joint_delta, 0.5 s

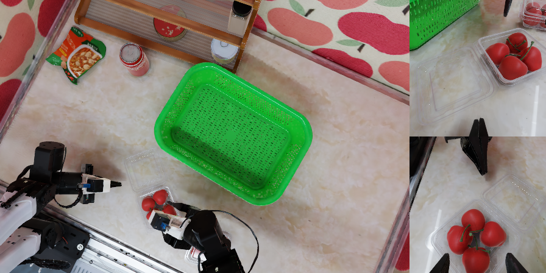R joints 48 92 41 5 -32 -30, 188 38 79, 0 79 -62, 100 1 1, 56. L joints 13 74 13 -12 60 69, 196 201 43, 34 -81 -48, -92 -39 1, 0. Camera 335 -3 966, 9 4 -100, 43 -90 0

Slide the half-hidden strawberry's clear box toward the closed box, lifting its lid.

R500500500500500500499 L516566500527538554500
